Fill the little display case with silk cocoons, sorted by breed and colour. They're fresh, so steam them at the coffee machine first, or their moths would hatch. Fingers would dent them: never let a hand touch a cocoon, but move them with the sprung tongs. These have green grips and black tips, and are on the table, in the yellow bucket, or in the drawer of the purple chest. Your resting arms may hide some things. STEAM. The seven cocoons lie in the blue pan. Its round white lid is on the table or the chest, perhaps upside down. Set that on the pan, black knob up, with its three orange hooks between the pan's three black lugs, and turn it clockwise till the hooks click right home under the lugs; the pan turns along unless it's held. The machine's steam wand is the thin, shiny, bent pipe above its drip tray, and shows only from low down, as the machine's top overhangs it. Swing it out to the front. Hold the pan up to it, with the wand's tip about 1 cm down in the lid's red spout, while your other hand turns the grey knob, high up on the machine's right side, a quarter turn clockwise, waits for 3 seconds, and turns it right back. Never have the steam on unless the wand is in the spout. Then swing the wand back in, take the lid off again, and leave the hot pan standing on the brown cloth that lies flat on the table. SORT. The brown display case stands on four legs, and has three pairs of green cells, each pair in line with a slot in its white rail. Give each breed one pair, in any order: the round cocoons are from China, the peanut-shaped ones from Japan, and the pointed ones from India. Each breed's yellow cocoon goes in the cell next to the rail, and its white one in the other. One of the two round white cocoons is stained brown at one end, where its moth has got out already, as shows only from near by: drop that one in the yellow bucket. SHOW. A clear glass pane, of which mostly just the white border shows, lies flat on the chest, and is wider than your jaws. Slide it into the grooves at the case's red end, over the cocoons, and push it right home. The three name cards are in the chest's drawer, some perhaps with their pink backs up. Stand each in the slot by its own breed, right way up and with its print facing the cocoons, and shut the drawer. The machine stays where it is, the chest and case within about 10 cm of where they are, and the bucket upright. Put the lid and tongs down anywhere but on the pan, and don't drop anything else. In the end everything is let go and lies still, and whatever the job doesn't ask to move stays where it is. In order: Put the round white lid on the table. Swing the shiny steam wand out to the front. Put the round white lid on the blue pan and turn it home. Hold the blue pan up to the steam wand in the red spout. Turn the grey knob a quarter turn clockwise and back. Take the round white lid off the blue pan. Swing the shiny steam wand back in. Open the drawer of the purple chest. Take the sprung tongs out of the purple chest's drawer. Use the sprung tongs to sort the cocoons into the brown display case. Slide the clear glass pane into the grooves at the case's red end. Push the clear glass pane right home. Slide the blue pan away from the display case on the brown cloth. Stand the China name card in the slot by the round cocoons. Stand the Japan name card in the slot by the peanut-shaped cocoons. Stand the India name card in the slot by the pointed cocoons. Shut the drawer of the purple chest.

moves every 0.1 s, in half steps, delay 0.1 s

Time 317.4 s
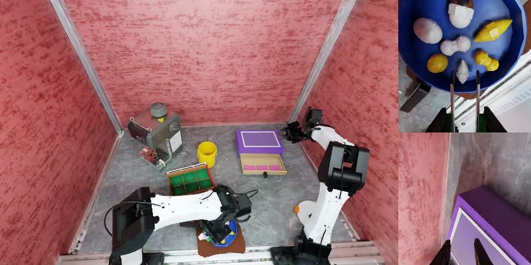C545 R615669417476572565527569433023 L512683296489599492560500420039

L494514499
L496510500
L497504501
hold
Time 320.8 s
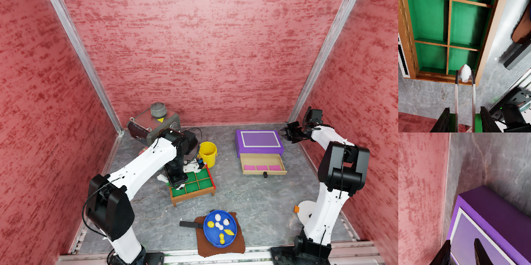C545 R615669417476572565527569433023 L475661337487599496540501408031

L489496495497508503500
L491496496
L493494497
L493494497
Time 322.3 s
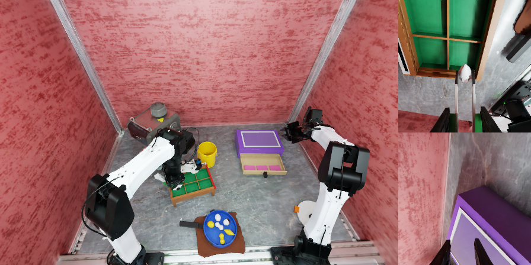C545 R615669417476572565527569433023 L473660337486599494536500407031

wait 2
L506522507503500497500
L508540512506500496500
L508552517509500495500
L509542515509500495500
L509534515507500494500
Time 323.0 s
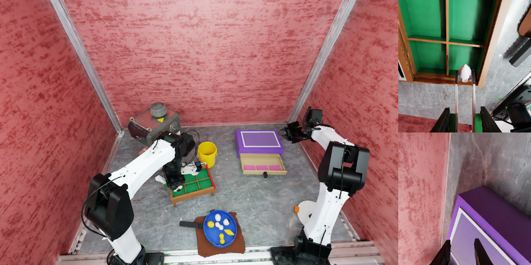C545 R615669417476572565527569433023 L473666337486599495536500407031

L506530511506500496500
L503532503
L502532501
L500528500500500500500
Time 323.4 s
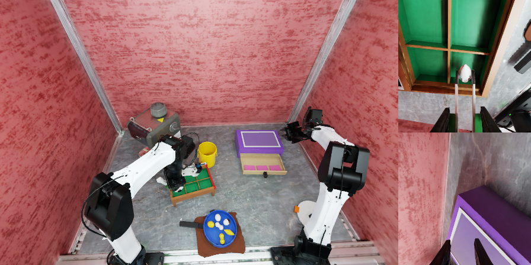C545 R615669417476572565527569433023 L473670338486599496536501407031

L501524498
L500524496
L497526492497500501500
L498520495
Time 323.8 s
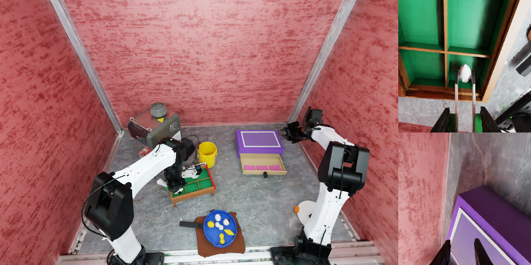C545 R615669417476572565527569433023 L473672337486599495536500407031

L501514498
L502512501
L501512498
L501512498
L501512498
L501510498
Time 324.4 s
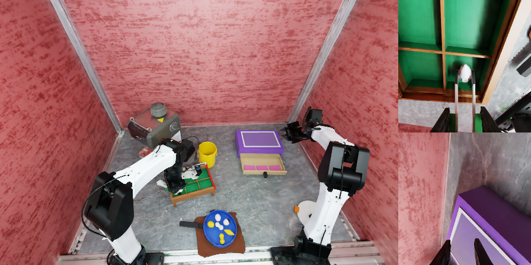C545 R615669417476572565527569433023 L473673337486599495536500407031

L502506501
hold
hold
hold
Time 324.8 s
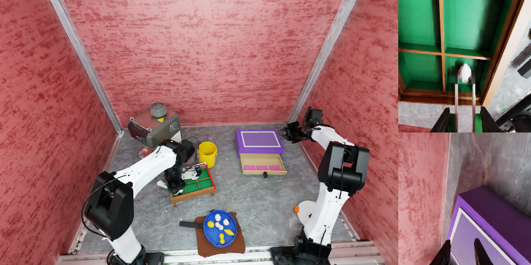C545 R615669417476572565527569433023 L473674337486599495536501407031

hold
L501502498500500500508
L501502498500500500508
hold
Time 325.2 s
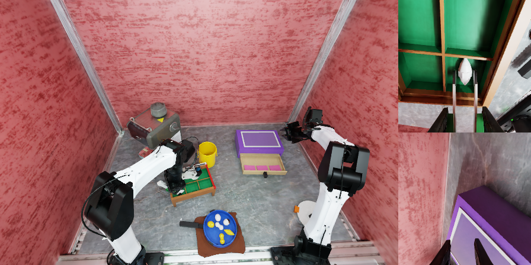C545 R615669417476572565527569433023 L473674337486599495536501407040

hold
hold
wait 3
L492468488494500504500
L486436477489500506500
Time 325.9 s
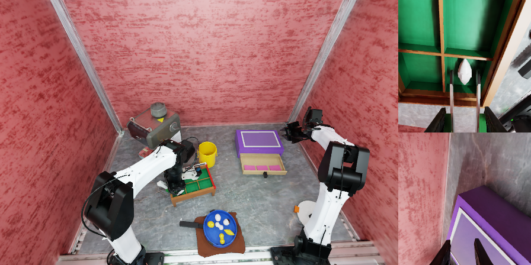C545 R615669417476572565527569433023 L473674337486599495536500407040

L494410489495500502500
L505402504503500497500
L536430498505496493500
L562458487504492491500
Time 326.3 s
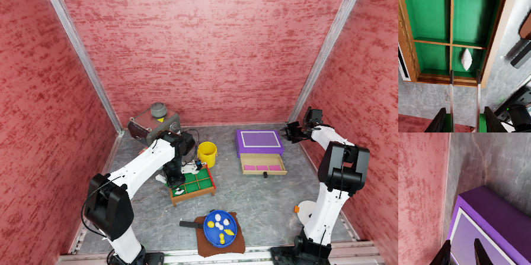C545 R615669417476572565527569433023 L474660339488599498537503407040

L607484470504490486500
L640498462504490480500
L653516453503488482500
L654528451503486484500
